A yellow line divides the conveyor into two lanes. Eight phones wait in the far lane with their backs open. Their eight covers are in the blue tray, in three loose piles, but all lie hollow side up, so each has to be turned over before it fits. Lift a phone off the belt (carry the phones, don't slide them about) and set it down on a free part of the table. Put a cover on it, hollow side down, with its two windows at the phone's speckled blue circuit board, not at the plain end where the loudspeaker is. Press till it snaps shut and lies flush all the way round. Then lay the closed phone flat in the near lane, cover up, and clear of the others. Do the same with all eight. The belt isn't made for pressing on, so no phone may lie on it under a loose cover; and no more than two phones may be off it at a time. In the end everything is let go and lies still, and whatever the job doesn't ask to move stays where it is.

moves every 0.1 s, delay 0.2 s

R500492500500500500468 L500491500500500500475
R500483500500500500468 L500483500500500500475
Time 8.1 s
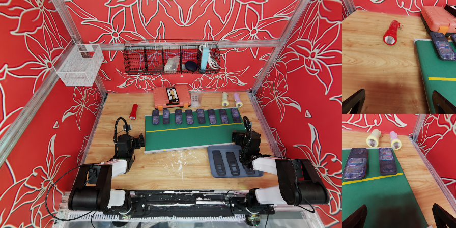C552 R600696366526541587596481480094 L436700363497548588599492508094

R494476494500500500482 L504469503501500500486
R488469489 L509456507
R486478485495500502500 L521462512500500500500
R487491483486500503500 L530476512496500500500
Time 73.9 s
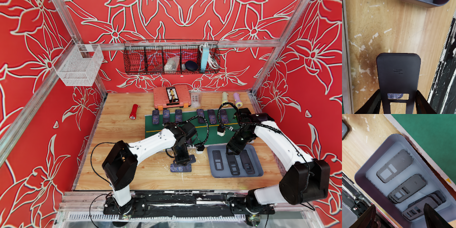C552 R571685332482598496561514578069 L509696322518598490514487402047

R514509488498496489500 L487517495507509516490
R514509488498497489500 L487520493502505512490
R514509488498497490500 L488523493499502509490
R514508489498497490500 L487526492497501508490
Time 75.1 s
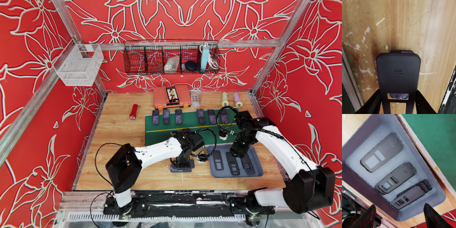C552 R577686331497600502557500582069 L508701320505600502504502400047

R501503494497500499500 L491517494495500506490
R500501497 L491516493495500506490
R500501498 L491515493495500506490
L491515493495500506490
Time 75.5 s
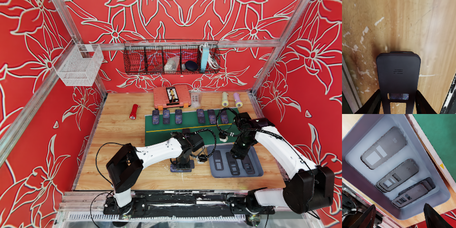C552 R577687329499600499556501583069 L508703320505600502504502400047

L491514493496500506490
L493509495497500504490
L496503497
L498500498
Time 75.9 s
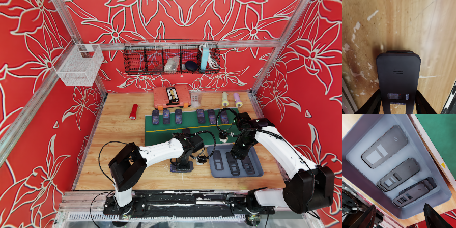C552 R578687329499600498556502583069 L506706319500600500504500400047

L499499498
L499499498
hold
hold
hold
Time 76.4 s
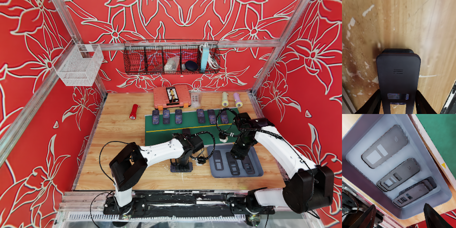C552 R578687329499600498556502583069 L506707319499600499504499400047

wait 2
L500501502500502499490
L499503504500504498490
L499505504500503499490
L500507503500503499490
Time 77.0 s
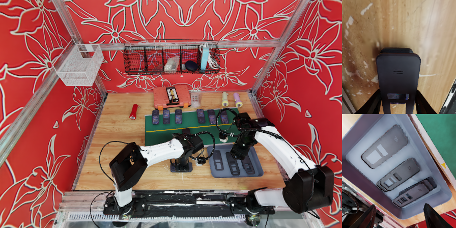C552 R578687329499600498557502582069 L506707319499600499503499400047

L501507504
L501508504
L500510504
L500511504
